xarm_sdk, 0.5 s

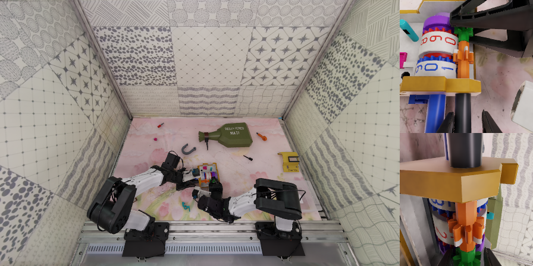R 221 -14 52, 94 5 -32, 32 1 95, 31. L 211 96 55, 6 -70 -71, -100 -8 -1, 29. Camera -128 62 882, 63 0 -77, 0 -100 0
right.set_servo_cartesian([220.5, -14.3, 51.7, 108.9, -0.2, 92.8])
right.set_gripper_position(287)
left.set_servo_cartesian([210.7, 95.6, 54.9, -178.9, -44.6, -86.3])
left.set_gripper_position(265)

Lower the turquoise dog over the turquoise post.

right.set_servo_cartesian([219.6, -11.2, 51.9, 109.1, -0.5, 93.1])
right.set_gripper_position(275)
left.set_servo_cartesian([210.6, 95.6, 54.8, -179.0, -44.6, -86.3])
left.set_gripper_position(273)
